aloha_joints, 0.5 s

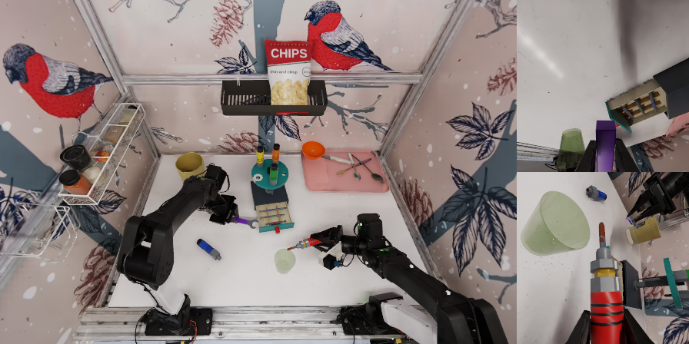R joints 10 59 19 -1 -52 -97, 221 -135 115, 33 85 -42, 55 19 81, 26. L joints -16 96 72 -54 26 -85, 308 142 109, 5 -45 -89, 91 -34 22, 15. Camera -131 57 885, 65 0 -76, 0 -100 0
[-0.285, 1.672, 1.249, -0.942, 0.446, -1.491, 0.18, 0.167, 1.023, 0.325, -0.013, -0.907, -1.701, 0.32]

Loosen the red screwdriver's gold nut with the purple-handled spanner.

[-0.243, 1.818, 1.370, -1.047, 0.167, -1.717, 0.00, 0.163, 1.051, 0.302, -0.016, -0.950, -1.711, 0.00]
